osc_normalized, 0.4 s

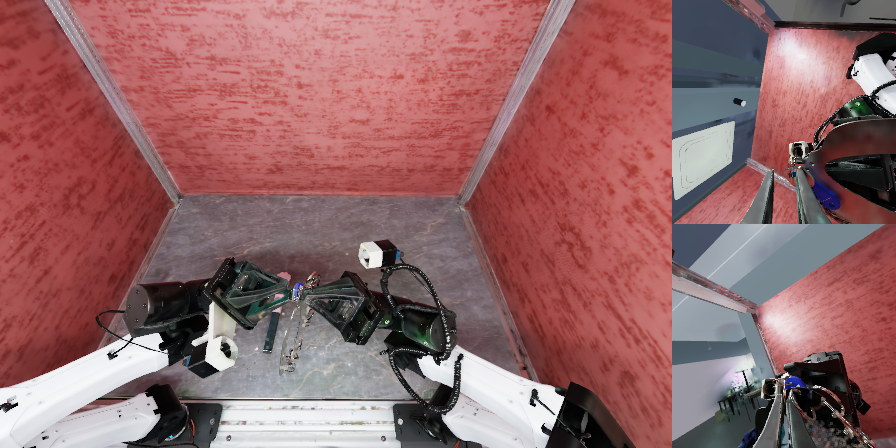R 116 -30 428, -8 82 57, 86 35 -38, 2. L 119 11 443, -15 -88 46, -22 -42 -88, 16. Camera -53 -61 798, 64 -1 -77, 0 -100 1

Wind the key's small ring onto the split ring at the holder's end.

[0.074, 0.017, -0.078, -0.032, 0.005, -0.123, 1.00, 0.079, 0.080, -0.131, 0.046, 0.119, 0.142, 0.65]
